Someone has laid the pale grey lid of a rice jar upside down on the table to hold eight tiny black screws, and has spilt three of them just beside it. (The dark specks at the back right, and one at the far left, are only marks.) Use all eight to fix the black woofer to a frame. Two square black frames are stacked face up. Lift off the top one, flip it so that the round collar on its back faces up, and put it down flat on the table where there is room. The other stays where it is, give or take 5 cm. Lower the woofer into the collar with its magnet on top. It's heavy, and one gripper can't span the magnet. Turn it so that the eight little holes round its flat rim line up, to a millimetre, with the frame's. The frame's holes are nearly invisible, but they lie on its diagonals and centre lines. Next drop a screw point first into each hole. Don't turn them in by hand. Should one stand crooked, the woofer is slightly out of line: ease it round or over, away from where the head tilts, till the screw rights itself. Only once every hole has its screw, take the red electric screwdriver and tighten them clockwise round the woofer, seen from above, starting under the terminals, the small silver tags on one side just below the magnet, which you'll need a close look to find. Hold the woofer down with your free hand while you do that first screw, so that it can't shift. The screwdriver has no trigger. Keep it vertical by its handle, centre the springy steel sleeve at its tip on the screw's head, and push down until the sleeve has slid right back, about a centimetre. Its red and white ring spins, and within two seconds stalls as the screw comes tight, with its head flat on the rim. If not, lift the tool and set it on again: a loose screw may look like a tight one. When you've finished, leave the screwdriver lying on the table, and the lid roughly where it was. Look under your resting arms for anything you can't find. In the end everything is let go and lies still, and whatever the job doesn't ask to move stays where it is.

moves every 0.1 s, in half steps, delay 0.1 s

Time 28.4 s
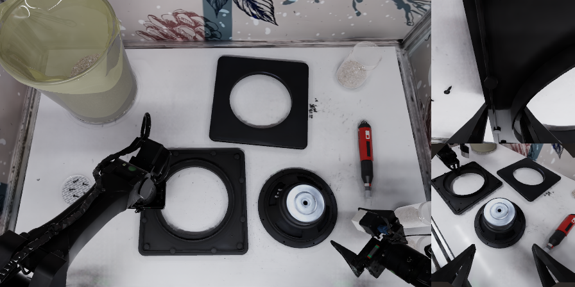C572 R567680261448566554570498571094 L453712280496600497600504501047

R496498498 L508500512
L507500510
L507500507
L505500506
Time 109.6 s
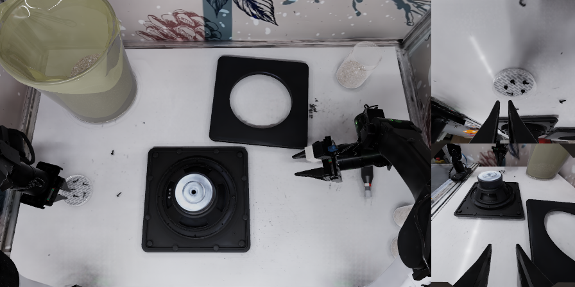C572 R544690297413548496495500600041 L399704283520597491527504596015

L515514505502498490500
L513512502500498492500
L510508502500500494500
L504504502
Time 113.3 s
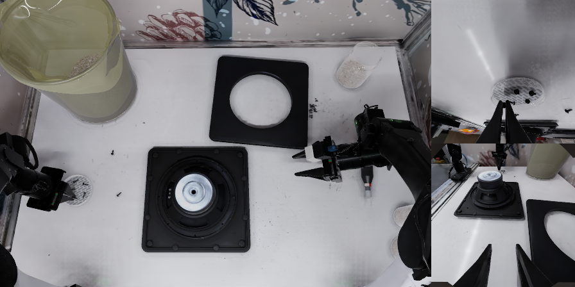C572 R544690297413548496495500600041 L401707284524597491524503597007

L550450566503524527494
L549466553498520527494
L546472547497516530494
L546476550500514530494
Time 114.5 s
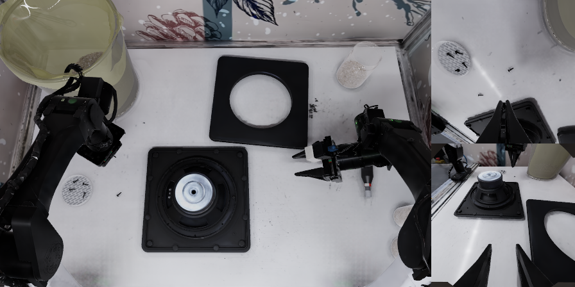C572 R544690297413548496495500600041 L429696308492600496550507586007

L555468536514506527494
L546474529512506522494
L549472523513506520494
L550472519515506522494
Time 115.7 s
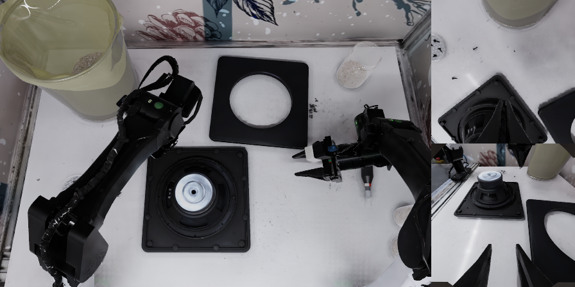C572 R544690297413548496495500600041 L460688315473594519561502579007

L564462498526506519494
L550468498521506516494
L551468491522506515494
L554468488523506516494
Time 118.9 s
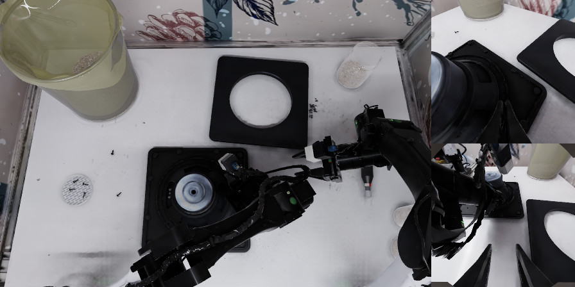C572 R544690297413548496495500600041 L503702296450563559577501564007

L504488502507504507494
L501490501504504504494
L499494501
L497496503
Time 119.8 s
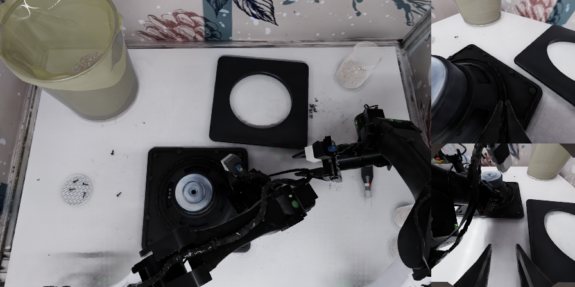C572 R544690297413548496495500600041 L503701296450560563578501562007

L492500512
L491500514
L487500518
L486494521
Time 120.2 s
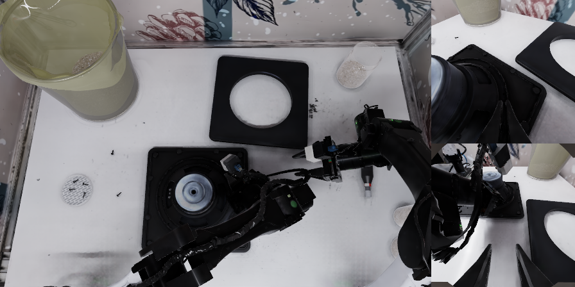C572 R544690297413548496495500600041 L502703297448559562579504562007

L491486522503498494494
L493480522503500492494
L491484519505498490494
L489490515505498490494
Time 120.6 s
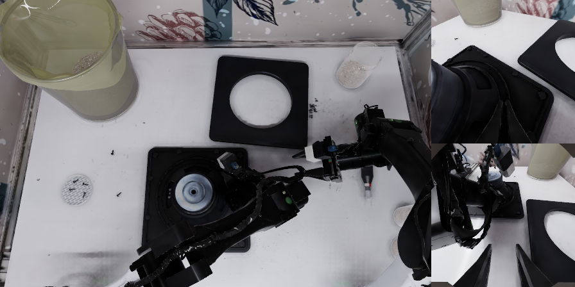C572 R544690297413548496495500600041 L500704298448559562579505561007

L495490513503498492494
L494488511502498493494
L495488510
L495490510500498494494
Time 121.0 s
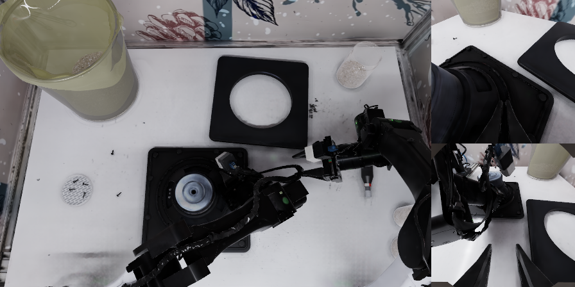C572 R544690297413548496495500600041 L500704298449559563579503561007

L495490510500498494494
L495490510500498494494
L497490508500498494494
L500490506
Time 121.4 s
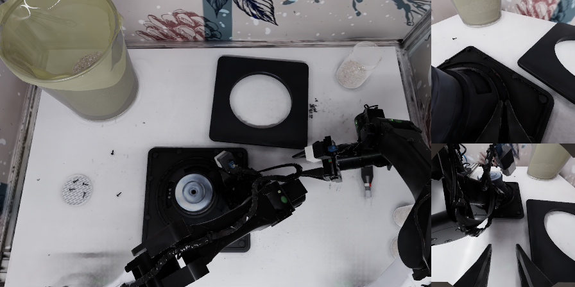C572 R544690297413548496495500600041 L498704300449559563579502562007

L503490500
L509492495
L509494495
L507500496
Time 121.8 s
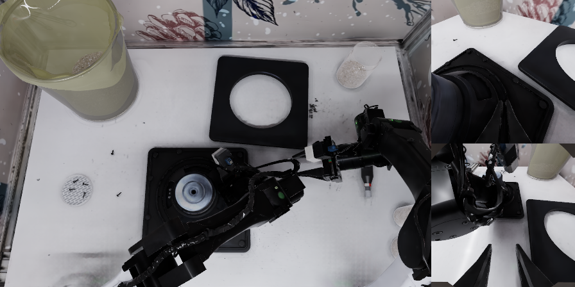C572 R544690297413548496495500600041 L498703301449559562578502562007

L503502497
L503502497
L503502497
hold
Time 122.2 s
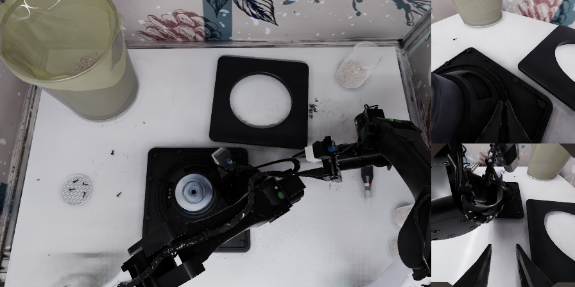C572 R544690297413548496495500600041 L498703300450560562578501562007

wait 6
L503504500
L506506500
L506506500
L506506500
L504506502
L503506500
L501508501
L501508501
L501508501
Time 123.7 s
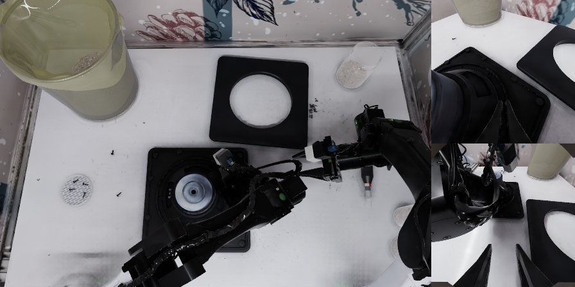C572 R544690297413548496495500600041 L499702300451560563579500562007

L500510500
L499512499
L494514497
L496512498
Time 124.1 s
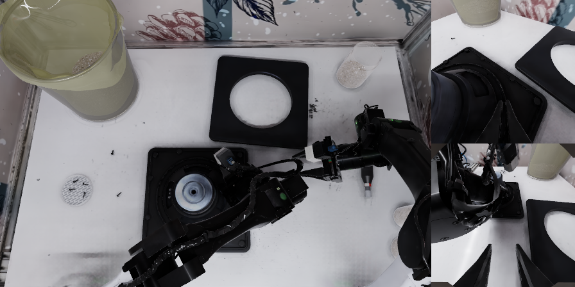C572 R544690297413548496495500600041 L500703300451560563579500562007

L496506498
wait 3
L497502497
L497502497
L496502496
L497502497
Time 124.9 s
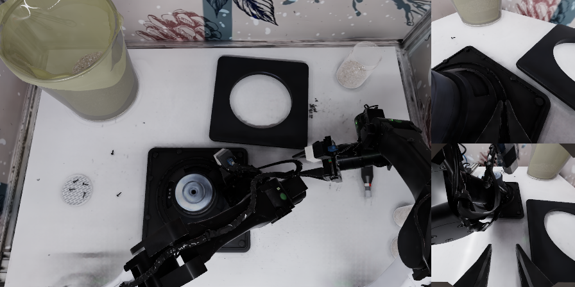C572 R544690297413548496495500600041 L499703300450560562578501562007

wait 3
L501502499
L503504500
L501506499
L500510500
L500510500
L501510501
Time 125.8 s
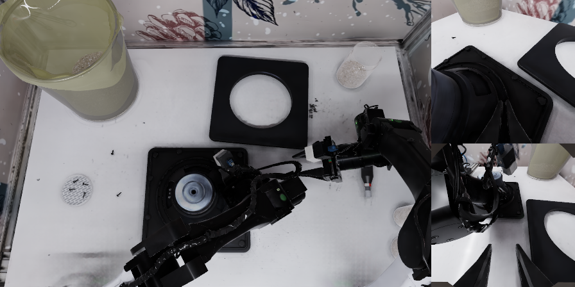C572 R544690297413548496495500600041 L499704300449560562578502562007

L504508502
L504506502
L504506502
L504506502
L504506502
L503506503
L503506503
L503506503
L503506503
L504506502
L504506502
L503506503
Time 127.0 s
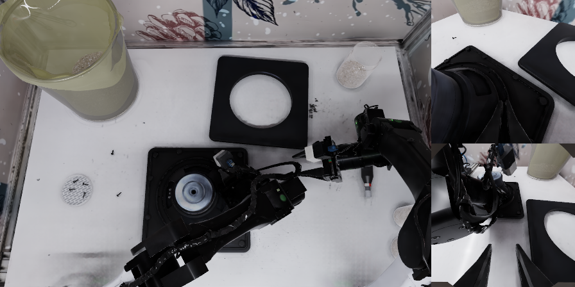C572 R544690297413548496495500600041 L499704300449559562579502562007

L501506501
L501506501
L501506501
L501500501
L503496503502498496494
L503496503
L503496503
L503496503
L503496503
L504496502
L504496502
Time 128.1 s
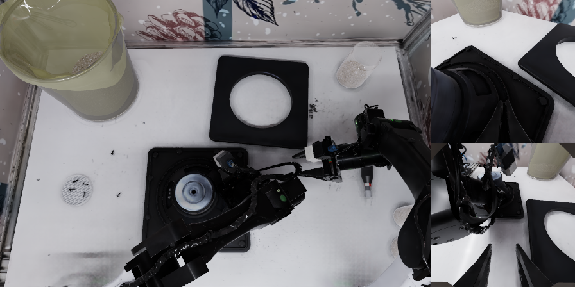C572 R544690297413548496495500600041 L499704300449559563578502562007

L504496502
L500494500
L499492499
L499492499
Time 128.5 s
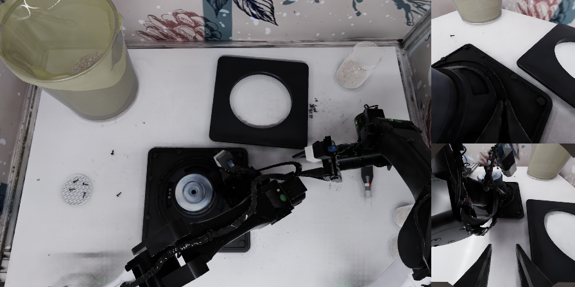C572 R544690297413548496495500600041 L500705300450560563578499562007

L499492499
L499492499
L499492499
L499492499
L499492499
L499492499
L499492499
L499494499
L499494499
L497494500
L499494499
L499494499
L500494500
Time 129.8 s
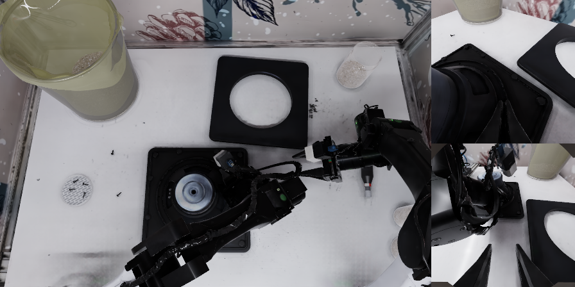C572 R544690297413548496495500600041 L499705300450560562578500563007

L500494500
L500496500
hold
hold
L499498501
L499500501
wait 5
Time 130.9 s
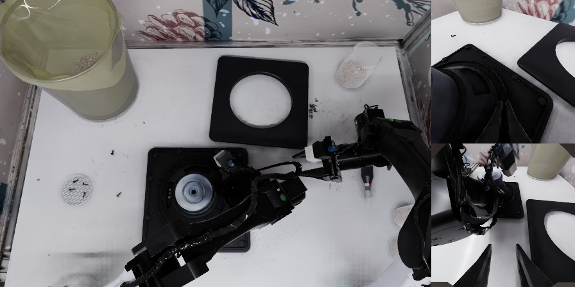C572 R544690297413548496495500600041 L499705300450560562578501563007

hold
hold
hold
L501498501500500500514
L501498501500500500507
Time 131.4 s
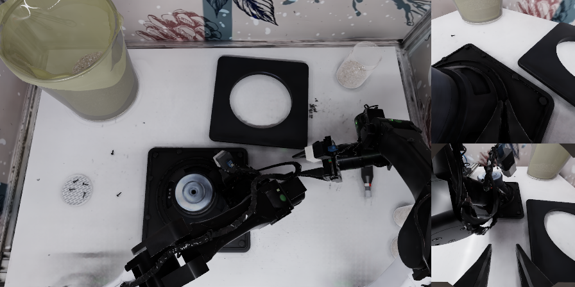C572 R544690297413548496495500600041 L499705300450560562578500563009

hold
L494500497
L496500498
hold
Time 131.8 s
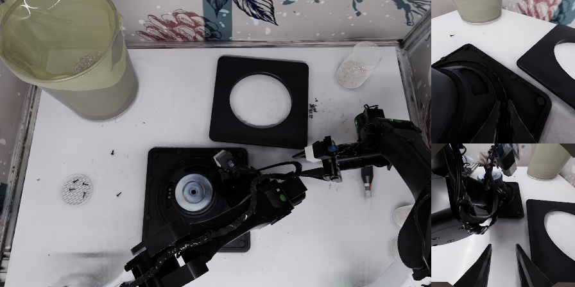C572 R544690297413548496495500600041 L500705300450560563578499563014

hold
hold
hold
hold
hold
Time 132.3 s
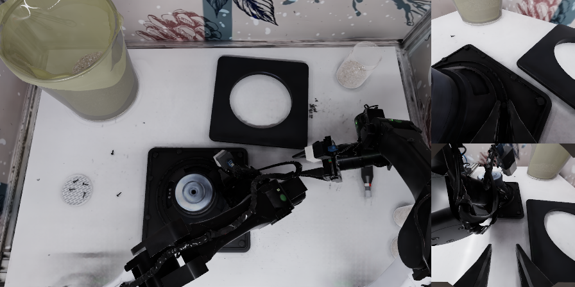C572 R544690297413548496495500600041 L500704300450560563578499563014

hold
hold
L500504500
hold
L500504500
L501504499
hold
L500504500
hold
L500504500
L501504499
L501504499
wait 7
L497476497497502500500
L495448494494506500500
L490412493484516501500
L486376491475526499500
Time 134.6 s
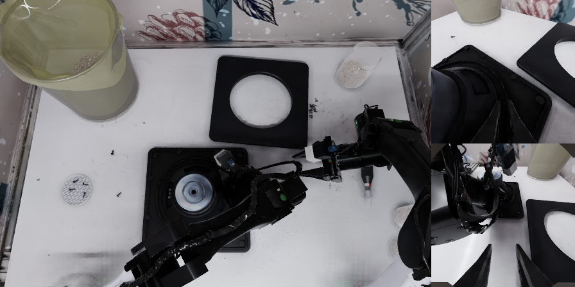C572 R544690297413548496495500600041 L499702299451562561580503560014

L471362492470534500500
L451370494467536503500
L427410491463536510500
L420444490461534514500
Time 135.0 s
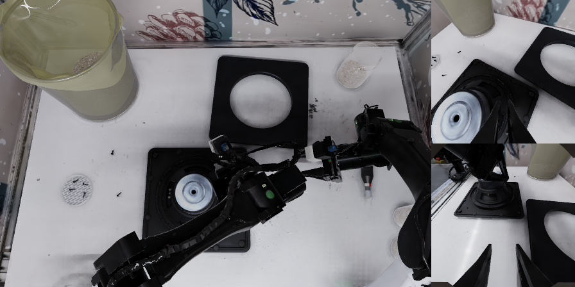C572 R544690297413548496495500600041 L496683299461570559587508549014

L440474491470528514500
L441484489471526513500
L434488487471526513500
L438488489476520509500
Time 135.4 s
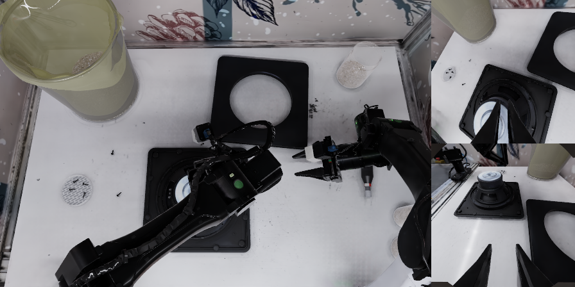C572 R544690297413548496495500600041 L483679296461578549591525533014

L429484494476520506500
L427486494474520505500
L432492492476520506500
L432500494474520505500
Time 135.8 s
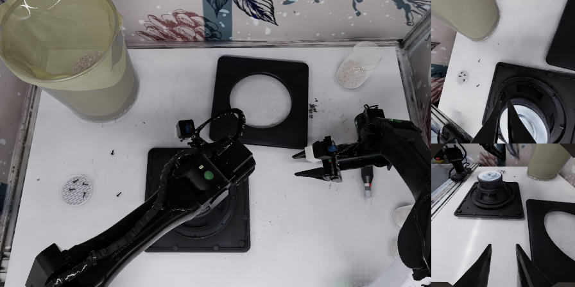C572 R544690297413548496495500600041 L470678296460583540591534522014

L430508492472522505500
L441510492476520503500
L439512493474518502500
L441518495472520499500
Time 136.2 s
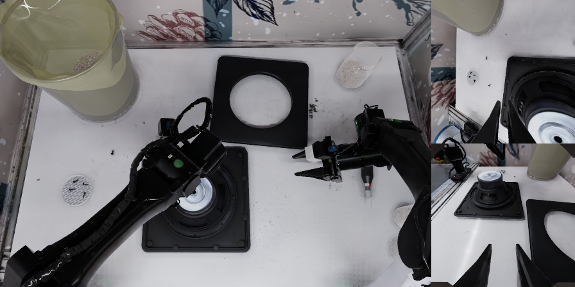C572 R544690297413548496495500600041 L460680294458586530591540510014

L449516495476518498500
L441518495475516496500
L441520495473518495500
L446518495478516493500
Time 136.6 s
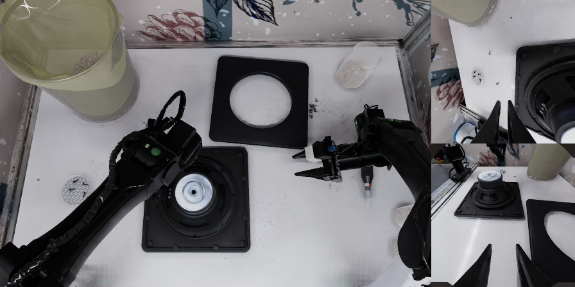C572 R544690297413548496495500600041 L450684292458589517590543498014

L441522498478514491500
L439524496475516488500
L443520498479514486500
L441522498479514484500
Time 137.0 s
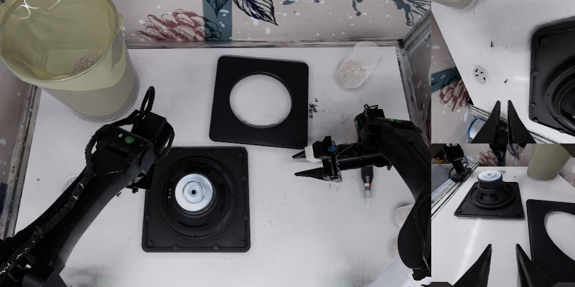C572 R544690297413548496495500600041 L436689291461592501591538486014

L441526498478514482500
L442528499480514481500
L436532499480512478500
L435540497480514475500
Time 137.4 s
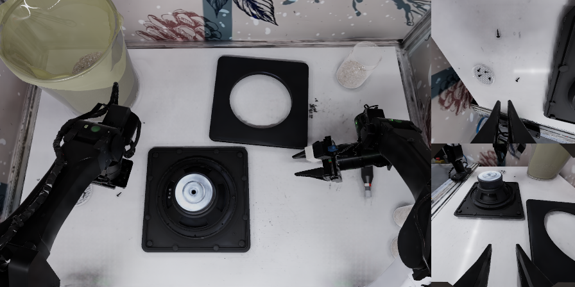C572 R544690297413548496495500600041 L425692290469595490594529479014

L436544496478514474500
L438546498481512474500
L446542501485512475500
L455536504490512477500
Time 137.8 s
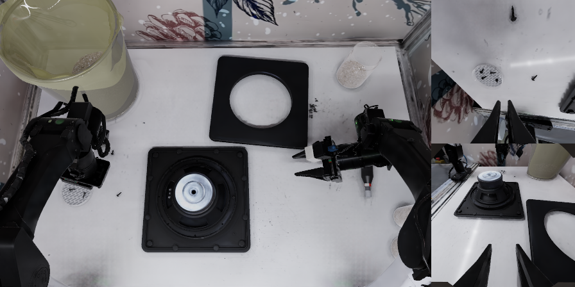C572 R544690297413548496495500600041 L413698288480596478596515475014

L463528507494510479500
L473522512498510483500
L482514516502508487500
L488516514505506490500
